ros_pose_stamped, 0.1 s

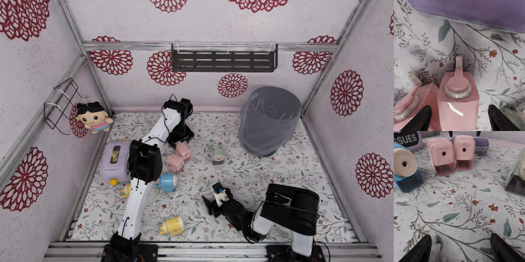R 230 -2 29, 76 54 -37, 58 -81 1, 73. L 450 139 92, 4 -1 -100, 57 -82 3, 68. Camera -131 59 879, 65 0 -76, 0 -100 0
right_pose: {position: {x: 0.2305, y: -0.0016, z: 0.0286}, orientation: {x: -0.786, y: -0.254, z: -0.538, w: 0.167}}
right_gripper: {position: 0.0727}
left_pose: {position: {x: 0.4504, y: 0.1389, z: 0.0925}, orientation: {x: 0.954, y: 0.298, z: 0.020, w: 0.011}}
left_gripper: {position: 0.0676}

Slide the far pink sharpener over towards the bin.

right_pose: {position: {x: 0.2305, y: -0.0016, z: 0.0285}, orientation: {x: -0.786, y: -0.254, z: -0.539, w: 0.166}}
right_gripper: {position: 0.0726}
left_pose: {position: {x: 0.4479, y: 0.1380, z: 0.0906}, orientation: {x: 0.954, y: 0.299, z: 0.014, w: 0.012}}
left_gripper: {position: 0.0672}
